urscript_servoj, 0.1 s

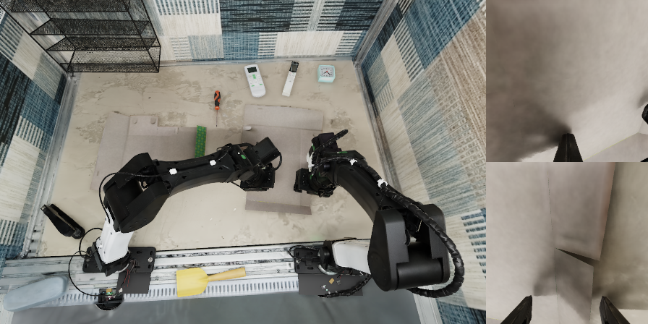R joints 8 82 41 -46 -9 14, 214 -252 18, 1 15 -99, -12 -98 -15, 58. L joints -58 124 88 -33 15 -55, 223 -128 16, -5 -42 -91, -8 -90 42, 0. Camera -11 -49 807, 37 0 -93, 1 -100 1
servoj([0.1370, 1.4267, 0.7102, -0.7971, -0.1495, 0.2514]) # right
rq_move(95) # right
servoj([-1.0095, 2.1629, 1.5380, -0.5826, 0.2573, -0.9621]) # left
rq_move(255) # left

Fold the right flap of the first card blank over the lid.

servoj([0.1551, 1.4219, 0.7135, -0.7768, -0.2398, 0.2311]) # right
servoj([-1.0094, 2.1982, 1.5180, -0.6117, 0.2447, -0.9615]) # left
